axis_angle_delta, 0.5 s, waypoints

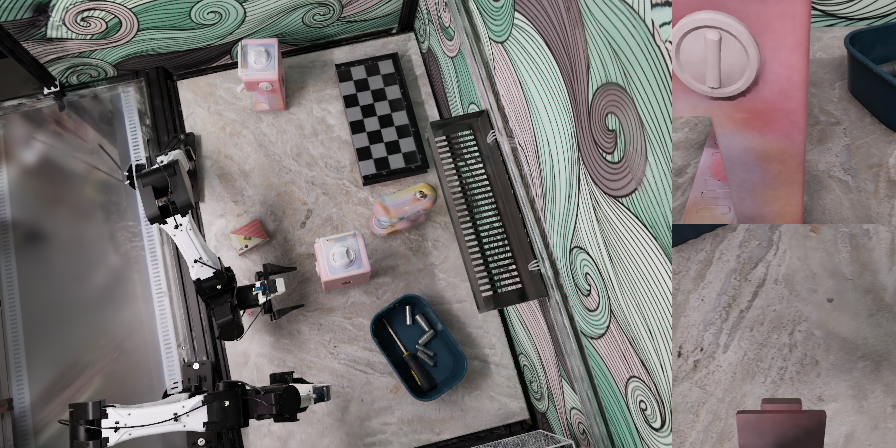R 275 -304 145, 61 0 -79, 0 -100 0, 24. L 267 -64 107, 97 9 -21, 9 -100 -2, 85. Camera 343 -236 1417, 3 23 -97, 99 -13 0

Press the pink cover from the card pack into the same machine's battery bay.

right position: 0.4 0.1 0.7; rotation: 0.01 -0.95 0.30 1.7; gripper: 0.0
left gripper: 8.4
